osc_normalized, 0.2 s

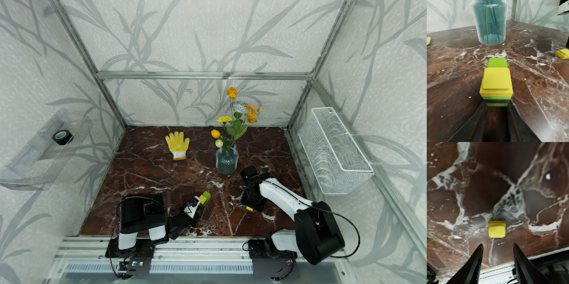R 172 -231 47, -2 -2 -100, -46 -89 2, 49. L 183 19 12, 73 -54 -41, -60 -80 0, 31. Camera -120 -52 886, 64 0 -77, 1 -100 0

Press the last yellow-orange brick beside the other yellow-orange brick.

[0.002, -0.005, -0.009, -0.003, 0.005, 0.002, -0.04, 0.000, 0.000, -0.002, 0.000, 0.000, 0.000, 0.60]
